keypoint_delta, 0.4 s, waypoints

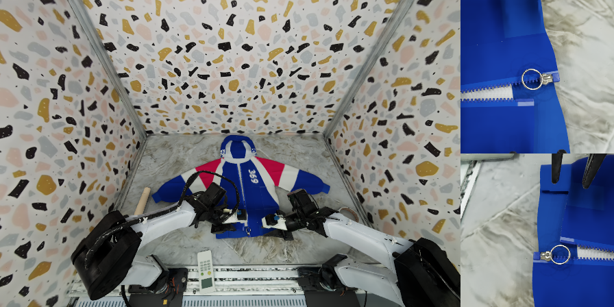R 149 718 211, -78 61 -8, -11 0 99, 27. L 20 722 232, 63 77 -8, -9 -3 -100, 23. Camera 790, 1 76 65, 100 -1 0

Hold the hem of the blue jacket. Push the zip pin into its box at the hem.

R495525496498502512502502503 L509522503502500509500498500
